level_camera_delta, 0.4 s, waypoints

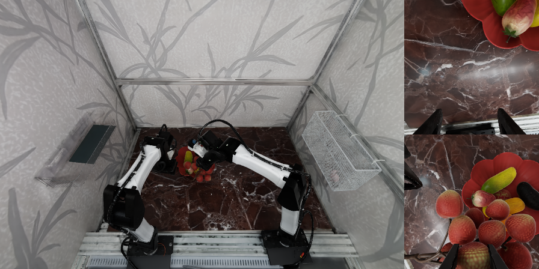R -12 699 441, -47 85 25, 56 6 83, 31. L -177 741 414, 0 100 6, 99 1 -15, 63. Camera 907, 0 74 67, 100 0 0

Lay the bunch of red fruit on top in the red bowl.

R481538602494516496496 L500508497497502500501
